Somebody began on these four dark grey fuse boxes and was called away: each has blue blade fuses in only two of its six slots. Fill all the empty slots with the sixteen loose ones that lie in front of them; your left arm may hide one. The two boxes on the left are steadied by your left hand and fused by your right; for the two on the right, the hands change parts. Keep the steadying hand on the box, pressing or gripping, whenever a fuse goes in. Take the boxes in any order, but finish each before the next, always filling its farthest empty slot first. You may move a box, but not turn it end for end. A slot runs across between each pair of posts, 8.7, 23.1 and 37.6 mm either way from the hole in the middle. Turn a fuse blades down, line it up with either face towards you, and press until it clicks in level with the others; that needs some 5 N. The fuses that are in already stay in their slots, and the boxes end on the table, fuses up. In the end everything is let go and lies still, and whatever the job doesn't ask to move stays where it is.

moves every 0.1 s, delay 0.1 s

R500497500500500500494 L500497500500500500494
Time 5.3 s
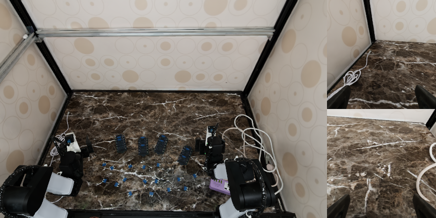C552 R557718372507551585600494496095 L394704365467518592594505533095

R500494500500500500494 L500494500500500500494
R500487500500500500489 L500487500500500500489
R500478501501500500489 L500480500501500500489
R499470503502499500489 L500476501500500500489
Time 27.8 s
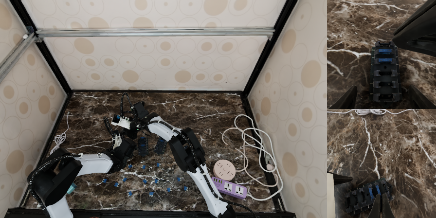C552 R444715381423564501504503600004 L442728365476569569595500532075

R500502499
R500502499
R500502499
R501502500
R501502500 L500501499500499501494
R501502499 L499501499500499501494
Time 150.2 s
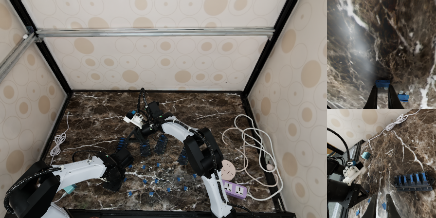C552 R458700362414543474504558581015 L446732320500600498527502596015

L495493494498501502500
L495489494498501502500
L496484496
L500479502501503500500
L505473516509514497500
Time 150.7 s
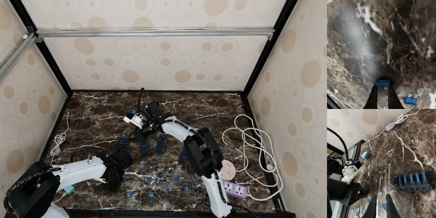C552 R458700362414543474504558581015 L444731317496600493527508596015

L510467529517525495500
L513461546528542498500
L514457559536555502500
L517454572543564509500
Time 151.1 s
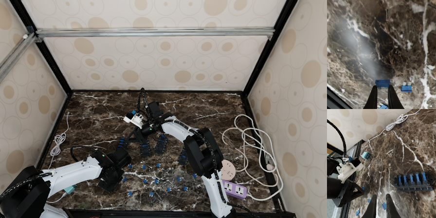C552 R458700362414543474504558581015 L443726320496600503548500587015

L519450579548568514500
L520448581549566522500
L518446581551562528500
L517447574547551530500
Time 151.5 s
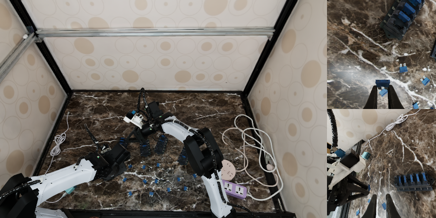C552 R458700362414543474504558581015 L446719336498593537591487539015

L516446568545542529500
L515449556537529521500
L513456544529519514500
L510463532522510507500
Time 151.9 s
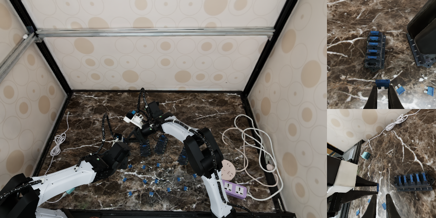C552 R458700362414543474504558581015 L447713349497578562600507496015

L509468525517504502500
L507471521515501499500
L507473520513500498500
L508473519513500497500
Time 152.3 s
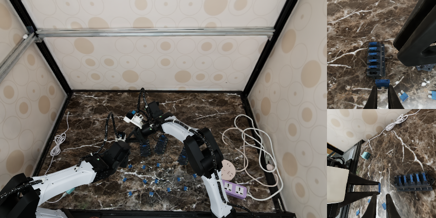C552 R458700362414543474504558581015 L448711352497574567599513489015

L508473518513500496500
L508475517511499496500
L507478514509499496500
L506482510507499496500
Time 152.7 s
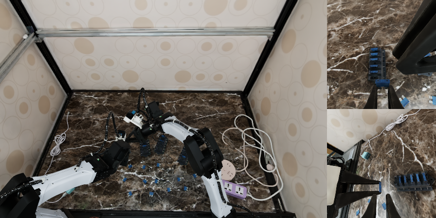C552 R458700362414543474504558581015 L448709354497571571598515490015

L506485508505500496500
L505489505503500497500
L503492502502500498500
L501496500
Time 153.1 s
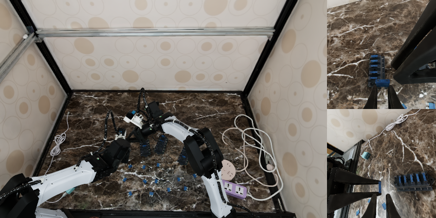C552 R458700362414543474504558581015 L449705357498567574599513491015

hold
L500502498
L500503498
L500503498
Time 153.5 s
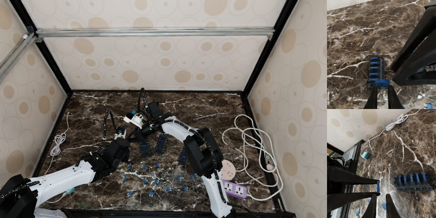C552 R458700362414543474504558581015 L450704357499566575599512491015

L500503498
L500503499
L499503499
L499503499
L499503499
L499503499
R497500500 L499503499
R493500499 L499503499
R487500498 L499503499
R483500498500500500500 L499503499
R482503496 L499502499
R484507496 L499502499
R491511498 L499502499
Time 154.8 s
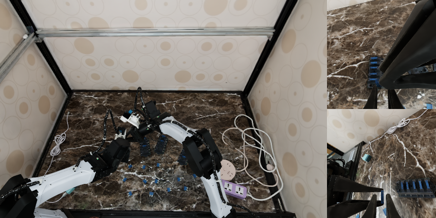C552 R454698361413542474502556583015 L450704357499566575599512491015

R495512500498501498500 L499502499
R497510501 L499502499
R497509500 L499502499
R497510500 L499502499
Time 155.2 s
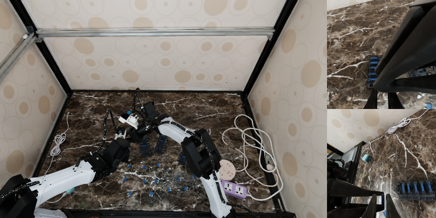C552 R453698361413543474503556583015 L450704357499566575599512491015

R497509500 L499502499
R497508499 L499502499
R498504499
hold
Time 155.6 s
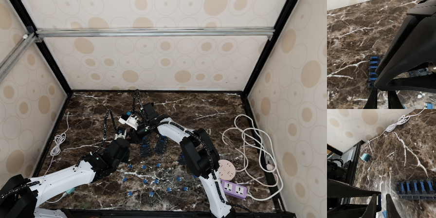C552 R452701361414544474504557582015 L450704357499566575599512491015

hold
hold
hold
R500499500500500500494
R500499500500500500494
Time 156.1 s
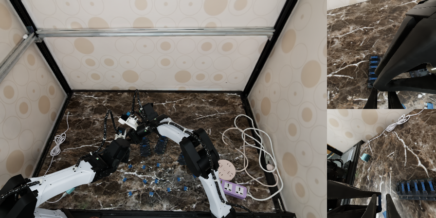C552 R452701361414544474504557582014 L449704356499566575599513491015

R500499500500500500493
R501499500500500500495
R501500501500500500495
hold
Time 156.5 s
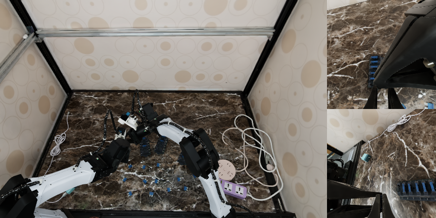C552 R452701361414543473503557582004 L449705356498567575599513491015

hold
hold
R500500500500500500504
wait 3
L501500500500500499540
L501500500500500499540
L501500500500500499539
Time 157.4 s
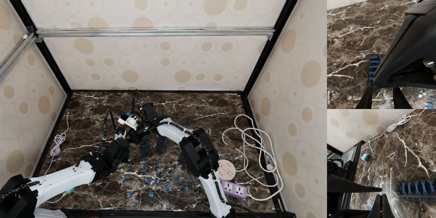C552 R452700361414543473503557582004 L449705356498567575599513491042

L501500500500500500516
L501500500500501500509
hold
hold
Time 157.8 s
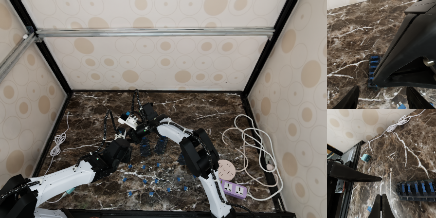C552 R452700361414543474503557582004 L449705356499567575599512491069

hold
R501500500 L500500497
R501499501 L499500495
R504497501 L495501492499500500500
R506494502500500499500 L492499490499501500500
